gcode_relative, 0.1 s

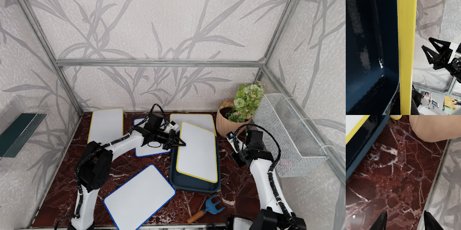R 304 -384 160, 54 -16 -83, 38 -84 40, 43. L 356 -109 168, -14 -92 -36, -5 -36 93, 6. Camera -121 -34 888, 69 -3 -73, -2 -100 2

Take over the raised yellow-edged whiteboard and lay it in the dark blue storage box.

T1 G91 G1 X0.0 Y0.0 Z0.0 A0.0 B0.0 C0.0 S44.0
T2 G91 G1 X0.0 Y0.0 Z0.0 A0.0 B0.0 C0.0 S0.0
